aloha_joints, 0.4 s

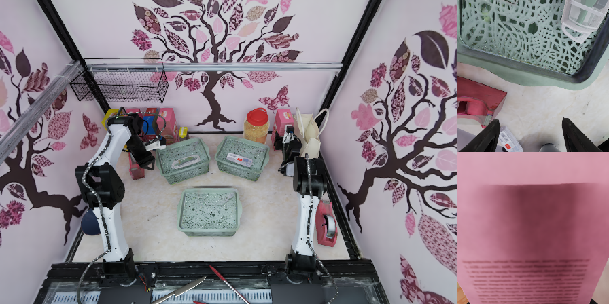R joints -7 139 79 60 -9 0, 631 -358 121, 100 3 1, 3 -100 1, 60. L joints 0 125 121 -85 6 54, 422 296 150, 2 -10 -100, -79 -61 4, 66. Camera -128 -59 891, 64 -1 -77, -1 -100 0
[0.003, 2.185, 2.114, -1.490, 0.109, 0.942, 0.72, -0.125, 2.425, 1.377, 1.051, -0.165, -0.008, 0.66]

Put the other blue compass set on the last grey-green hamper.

[0.128, 2.125, 1.959, -1.408, 0.053, 0.992, 0.72, -0.125, 2.426, 1.378, 1.052, -0.165, -0.008, 0.22]
